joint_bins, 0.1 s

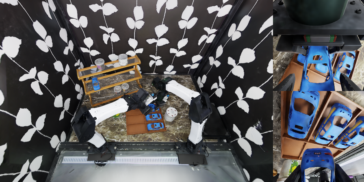R joints 35 111 93 -74 -22 92, 268 -62 126, -21 29 -93, -86 -50 4, 50. L joints -51 86 65 -31 6 7, 241 -13 164, 29 -54 -79, -86 -51 3, 73. Camera -158 75 873, 61 0 -79, 1 -100 1

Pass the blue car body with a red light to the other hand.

128 128 128 128 128 128 25 127 128 128 128 127 128 201
